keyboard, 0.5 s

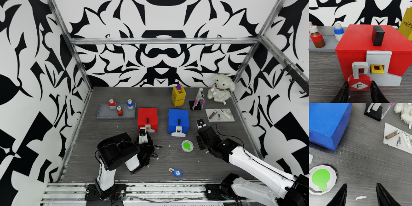R 289 775 386, 10 74 67, 92 -32 22, 44. L -55 840 435, -5 23 97, 100 -1 6, 31. Camera 892, 1 78 63, 100 -1 0

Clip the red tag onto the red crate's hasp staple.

R> x1 L> r1 w10 x5
